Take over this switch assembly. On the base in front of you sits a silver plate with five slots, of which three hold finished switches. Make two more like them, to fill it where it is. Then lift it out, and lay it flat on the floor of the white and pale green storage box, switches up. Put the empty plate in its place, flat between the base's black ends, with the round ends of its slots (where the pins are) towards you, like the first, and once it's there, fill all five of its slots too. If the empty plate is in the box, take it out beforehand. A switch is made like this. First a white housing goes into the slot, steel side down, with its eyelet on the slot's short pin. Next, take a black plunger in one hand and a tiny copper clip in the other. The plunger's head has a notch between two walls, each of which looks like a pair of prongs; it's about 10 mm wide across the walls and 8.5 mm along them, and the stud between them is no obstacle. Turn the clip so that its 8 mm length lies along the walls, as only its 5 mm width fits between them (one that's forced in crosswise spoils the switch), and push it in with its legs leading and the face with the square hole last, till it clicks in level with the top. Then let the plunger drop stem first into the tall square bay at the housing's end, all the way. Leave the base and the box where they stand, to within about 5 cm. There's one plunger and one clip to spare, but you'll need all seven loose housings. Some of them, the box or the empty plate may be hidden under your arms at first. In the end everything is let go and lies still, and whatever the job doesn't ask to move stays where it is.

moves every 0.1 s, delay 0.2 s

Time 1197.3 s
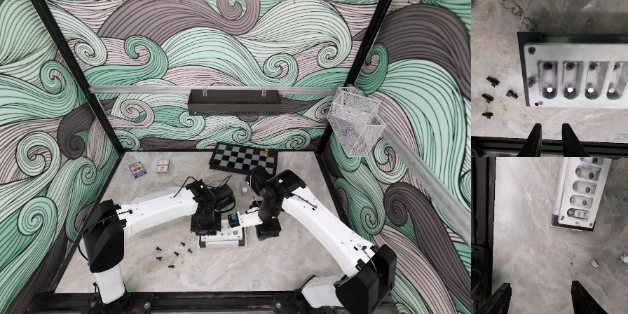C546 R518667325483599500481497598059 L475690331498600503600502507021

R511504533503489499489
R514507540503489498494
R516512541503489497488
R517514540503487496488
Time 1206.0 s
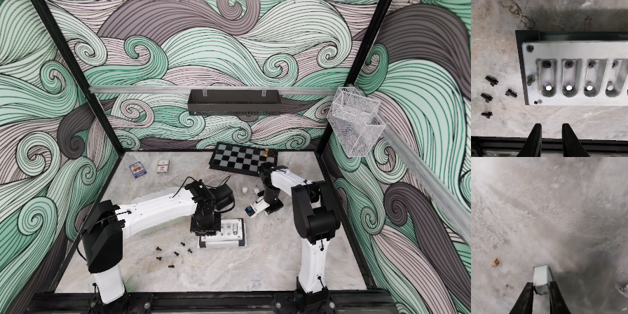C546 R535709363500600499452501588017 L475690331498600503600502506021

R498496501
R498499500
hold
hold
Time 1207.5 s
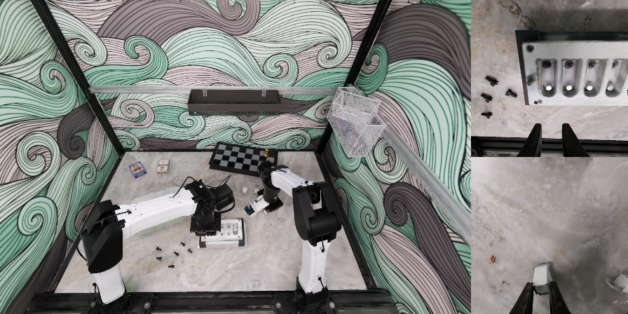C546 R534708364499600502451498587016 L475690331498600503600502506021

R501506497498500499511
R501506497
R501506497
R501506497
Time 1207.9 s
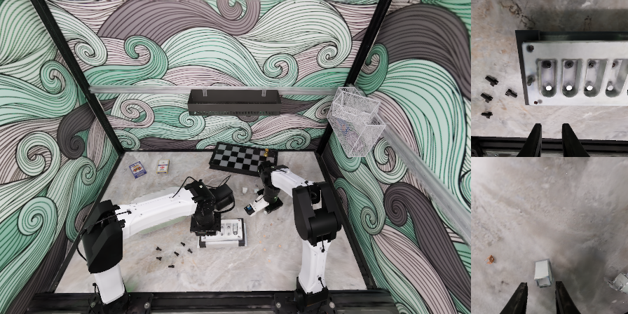C546 R534708364499600502451498587028 L475690331498600503600502506021

R501502495
R502498494497500499500
R502493494497500499500
R502489494497500499500
R501483499499500500500
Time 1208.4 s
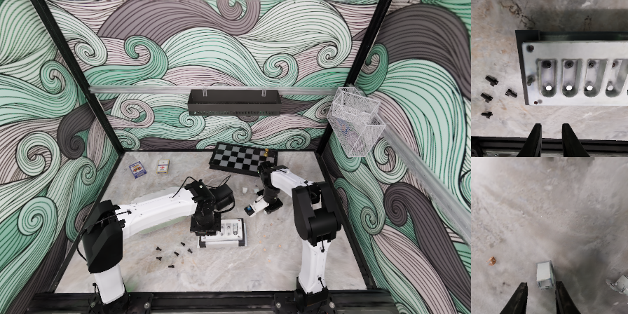C546 R535708362500600500451500587028 L475690331498600503600502506021

R499477505502500500500
R498482506
R498489504
R499495501502499500500
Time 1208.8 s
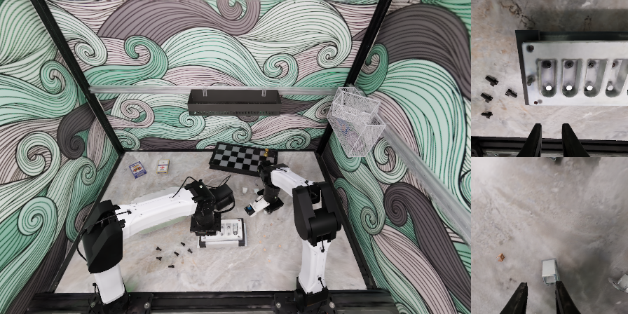C546 R534706362500600499451501587028 L475690331498600503600502506021

R499498501
R499499501
R500498502
R500496502
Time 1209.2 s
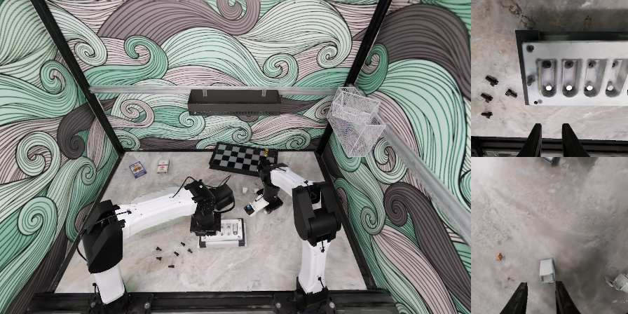C546 R534706362500600499450501587028 L475690331498600503600502506021

R500496502
R500496502
R500496502
R500496502
R500496501
R501496501
R500496501
R500497501
hold
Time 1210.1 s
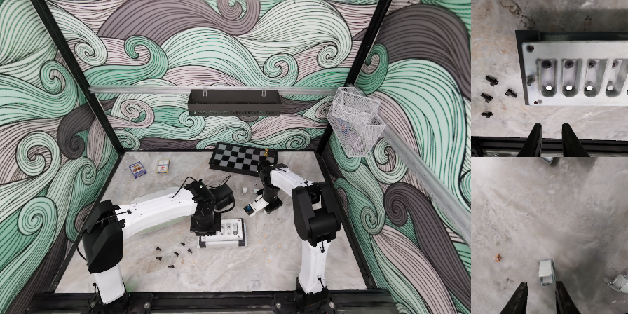C546 R534706363500600500450500587028 L475690331498600503600502506021

hold
hold
R501502502500495500500
R502503504499490500500
R502506504499491500500
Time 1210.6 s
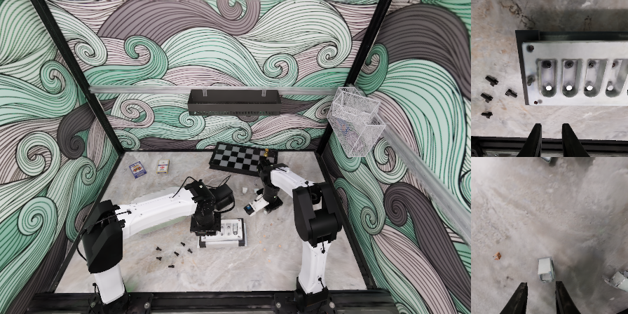C546 R534705363500600501448499586028 L475690331498600503600502506021

R502509504499494500500
R502510504
R502513503
R502515502
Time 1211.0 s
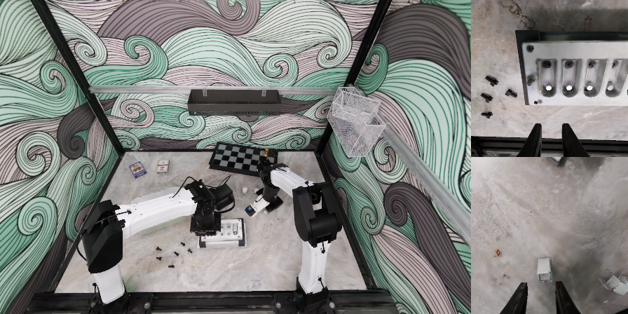C546 R534705363500600502443498582028 L475690331498600503600502506021

R502516500
R503516499497501500500
R503514498497501500500
R503513498497501500500
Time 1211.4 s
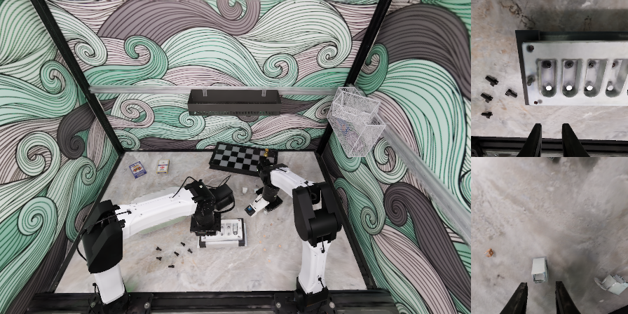C546 R534706364499600503442497582028 L475690331498600503600502506021

R503512498497500499500
R503511498496501499500
R502510498497500500500
R502506498
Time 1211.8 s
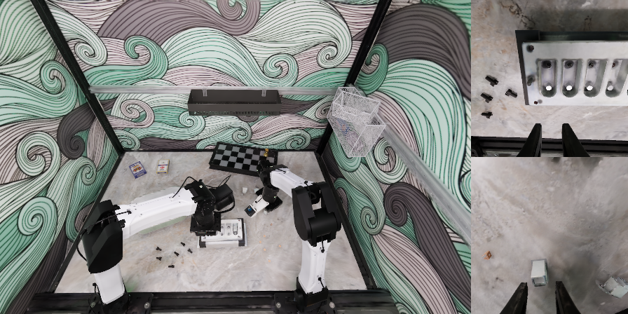C546 R534708364500600502442498582028 L475690331498600503600502506021

hold
hold
hold
hold
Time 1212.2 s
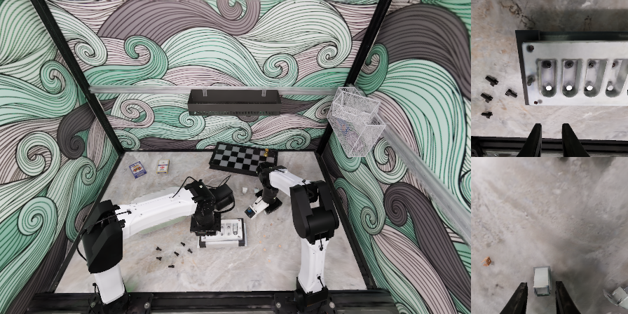C546 R534709364500600501442500581028 L475690331498600503600502506021

R500499500500501500472 L491489495498500502500
R500499500500501500472 L482477490497500504500
R499499500500501500486 L480474489497500505500
R500499500500501500486 L477466488498500502500
R500499500500500500486 L474459488
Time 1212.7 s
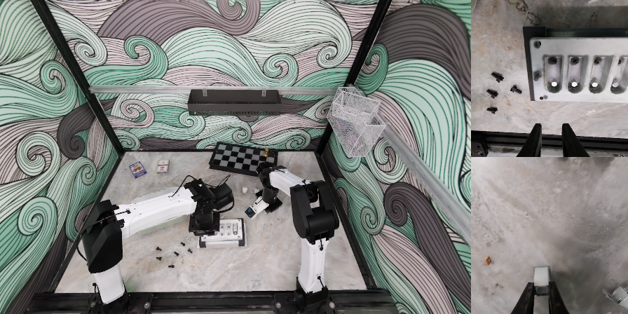C546 R534709364500600501442500581015 L472687329494600500600506507021

L473458489
L470460487501501498500
L465465485501501498500
L465471485
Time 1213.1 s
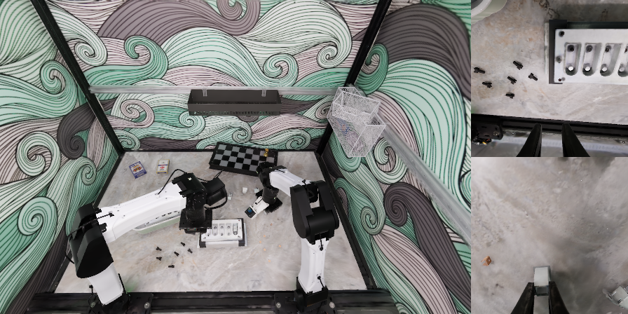C546 R534709364500600501442500581015 L466677327495600500600505507021

R500497495498500500490 L460477484501501499500
R501495490495500500490 L458482482501502499500
R501494489495500499490 L464488485501502499500
R497486491495508500490 L466495485
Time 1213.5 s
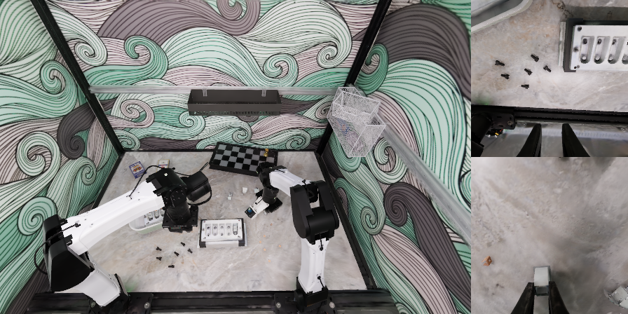C546 R534709363500600499442501581014 L455668323498600502600502508021

R492477494496516500490 L467504485
R486470496497522501490 L475507487
R483468495497526501490 L486503493
R479470490496527501490 L496500497
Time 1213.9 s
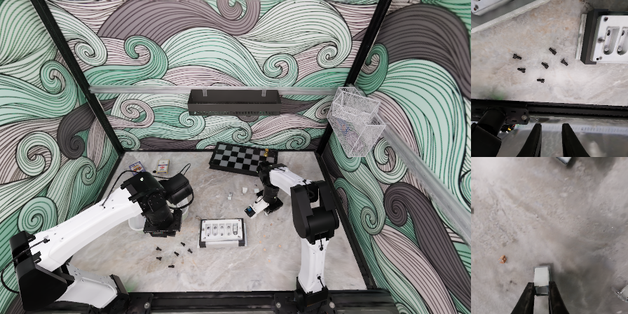C546 R534705362501600495452505587014 L445667319498600502600502509021

R476470488496528501490 L498501498
R475471488496528501490 L498501498
R474471489496529501490 L498501498
R473472489497529501490 L498501498
